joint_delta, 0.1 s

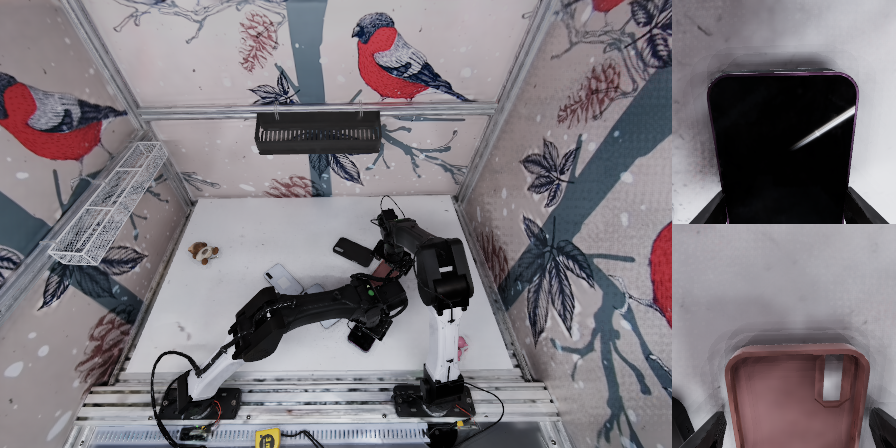R joints 11 120 85 -48 8 48, 410 -248 16, 13 -10 -99, -61 -79 0, 93. L joints -67 136 113 -58 -5 -33, 197 -151 28, 14 -11 -98, -57 -82 1, 72. Camera -127 -60 883, 64 1 -76, -1 -100 -1

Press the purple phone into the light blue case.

L499499501501499496494
